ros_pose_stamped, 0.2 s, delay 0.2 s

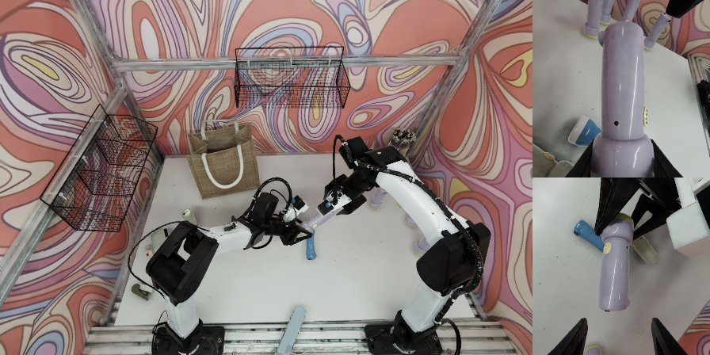R 336 -132 205, 8 33 -94, 78 57 26, 59. L 300 -51 111, 11 -89 -45, -89 -28 35, 45. Camera -94 65 882, 63 1 -78, -1 -100 -2
right_pose: {position: {x: 0.3359, y: -0.1320, z: 0.2050}, orientation: {x: -0.436, y: -0.884, z: -0.166, w: 0.037}}
right_gripper: {position: 0.0592}
left_pose: {position: {x: 0.2997, y: -0.0506, z: 0.1109}, orientation: {x: 0.735, y: -0.427, z: 0.318, w: 0.419}}
left_gripper: {position: 0.0450}

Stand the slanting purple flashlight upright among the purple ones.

right_pose: {position: {x: 0.3344, y: -0.1284, z: 0.2117}, orientation: {x: -0.434, y: -0.882, z: -0.182, w: 0.035}}
right_gripper: {position: 0.0601}
left_pose: {position: {x: 0.3078, y: -0.0549, z: 0.1321}, orientation: {x: 0.712, y: -0.437, z: 0.347, w: 0.427}}
left_gripper: {position: 0.0000}
